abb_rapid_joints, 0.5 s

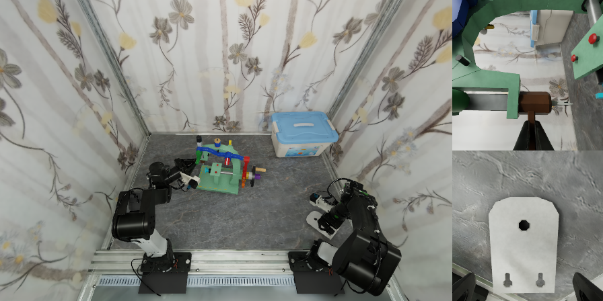R joints -31 67 41 -63 -1 -73, 146 -389 70, 3 1 -100, 65 -76 1, 95. L joints 6 94 32 60 58 89, 380 201 194, 61 -79 -2, -3 0 -100, 6. Camera -126 60 897, 63 0 -78, 0 -100 0
T_ROB_R: MoveAbsJ [-31.5,67.0,41.4,-63.3,-1.2,-72.8], vmax, fine, tool0;
T_ROB_R: g_MoveTo 94.5;
T_ROB_L: MoveAbsJ [5.8,93.7,32.5,60.1,57.8,89.2], vmax, fine, tool0;
T_ROB_L: g_MoveTo 6.4;

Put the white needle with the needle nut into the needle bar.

T_ROB_L: MoveAbsJ [9.1,103.4,44.6,54.6,78.0,92.2], vmax, fine, tool0;
T_ROB_L: g_MoveTo 0.0;
